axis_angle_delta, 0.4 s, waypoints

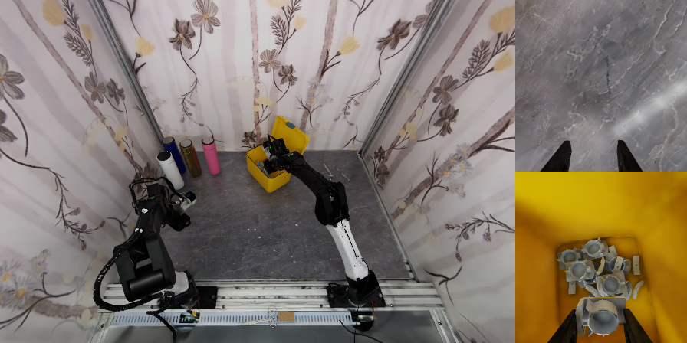R 570 -7 88, 55 30 -78, 48 -88 0, 41. L 270 362 78, 28 -20 -94, -58 -82 0, 41. Camera -131 62 897, 63 -1 -77, -1 -100 1

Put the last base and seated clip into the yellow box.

right position: 2.7 0.8 -1.2; rotation: 0.40 -0.91 -0.15 4.9; gripper: 3.5
left position: 0.0 0.0 0.0; gripper: 4.1
